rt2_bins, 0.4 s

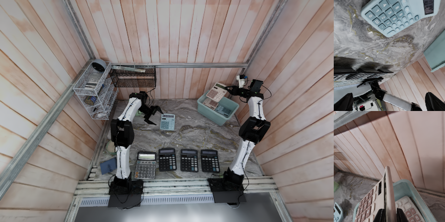R 601 -418 274, 77 58 -29, 44 -79 -41, 13. L 401 112 170, -11 -68 -73, 73 -55 40, 86. Camera -120 66 893, 63 -2 -78, -3 -100 0

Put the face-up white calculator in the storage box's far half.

0 128 128 127 128 129 128 255 128 128 128 128 128 128 0
